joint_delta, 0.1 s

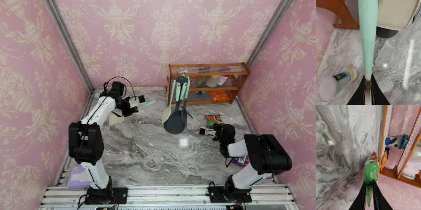R joints -1 94 18 49 3 -89, 373 -317 44, 89 -6 -46, 46 -1 89, 14. L joints -6 104 88 -49 28 66, 419 176 152, 31 -50 -80, -94 -26 -21, 11. Camera -121 60 857, 63 -1 -77, -1 -100 1

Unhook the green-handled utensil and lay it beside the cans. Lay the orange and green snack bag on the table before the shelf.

R502544486566503509486 L514559518414402613489
